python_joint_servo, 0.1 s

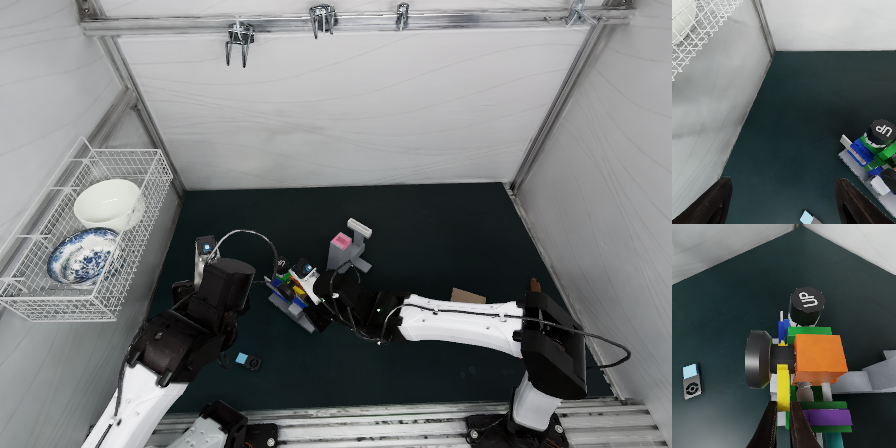R joints 64 102 73 -7 15 9, 258 137 164, 56 59 -58, 74 -67 3, 8. L joints -31 47 64 -64 -43 -22, 223 309 293, 77 34 -54, 27 -94 -21, 77. Camera -129 82 875, 64 -2 -77, -4 -100 -1
right.servo_j([1.122, 1.783, 1.277, -0.125, 0.260, 0.155])
right.gripper.move(0.008)
left.servo_j([-0.536, 0.815, 1.111, -1.111, -0.750, -0.380])
left.gripper.move(0.077)

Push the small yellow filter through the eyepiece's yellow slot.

right.servo_j([1.121, 1.789, 1.279, -0.135, 0.261, 0.154])
right.gripper.move(0.000)
